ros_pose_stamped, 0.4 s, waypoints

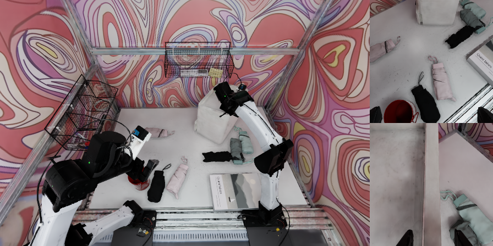R 464 -195 284, 60 -42 -68, -59 -81 -3, 39. L 135 203 384, 59 -43 -68, -59 -80 0, 89. Camera -131 68 882, 64 0 -77, -1 -100 0
right_pose: {position: {x: 0.4645, y: -0.1953, z: 0.2835}, orientation: {x: 0.869, y: -0.291, z: 0.384, w: 0.112}}
right_gripper: {position: 0.0391}
left_pose: {position: {x: 0.1346, y: 0.2027, z: 0.3840}, orientation: {x: 0.870, y: -0.287, z: 0.381, w: 0.124}}
left_gripper: {position: 0.0892}

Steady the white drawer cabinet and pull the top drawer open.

right_pose: {position: {x: 0.4705, y: -0.1938, z: 0.2698}, orientation: {x: 0.876, y: -0.286, z: 0.371, w: 0.114}}
right_gripper: {position: 0.0401}
left_pose: {position: {x: 0.1346, y: 0.2028, z: 0.3839}, orientation: {x: 0.870, y: -0.287, z: 0.380, w: 0.124}}
